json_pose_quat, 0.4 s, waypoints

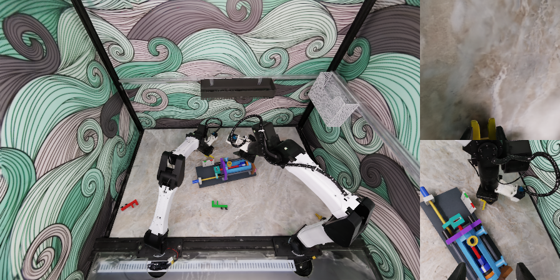R 337 -50 299, 52 53 -67, 85 -38 37, 45. L 521 80 23, 30 -33 -89, -66 -75 6, 22. Camera -114 61 905, 64 1 -77, -1 -100 -2
{"right": {"position": [0.337, -0.050, 0.299], "rotation": [0.055, -0.725, -0.555, -0.404], "gripper": 0.045}, "left": {"position": [0.521, 0.080, 0.023], "rotation": [0.107, 0.912, -0.340, 0.204], "gripper": 0.022}}

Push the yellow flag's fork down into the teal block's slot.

{"right": {"position": [0.358, -0.002, 0.280], "rotation": [0.174, -0.695, -0.547, -0.432]}, "left": {"position": [0.514, 0.079, 0.073], "rotation": [0.158, 0.939, -0.233, 0.198], "gripper": 0.000}}
